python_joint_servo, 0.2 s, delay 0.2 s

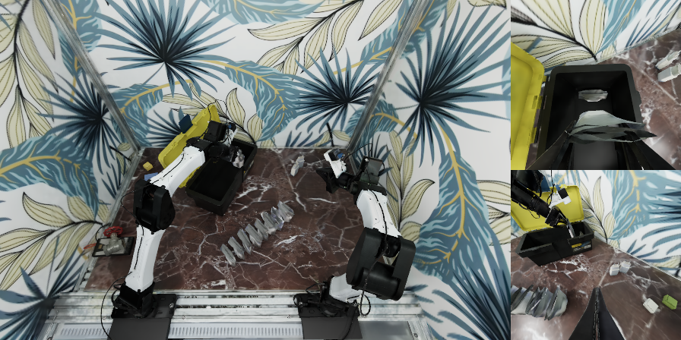R joints -20 85 61 -16 -54 -35, 401 -301 235, 69 62 -38, 67 -74 0, 0. L joints -25 133 126 -39 1 0, 561 40 172, 61 -31 -73, -45 -90 1, 56. Camera -118 -58 894, 62 -1 -78, -1 -100 0
right.servo_j([-0.350, 1.481, 1.061, -0.284, -0.946, -0.613])
right.gripper.move(0.000)
left.servo_j([-0.438, 2.326, 2.199, -0.678, 0.016, 0.004])
left.gripper.move(0.056)

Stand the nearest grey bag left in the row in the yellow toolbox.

left.servo_j([-0.435, 2.408, 2.228, -0.684, 0.004, -0.007])
left.gripper.move(0.040)
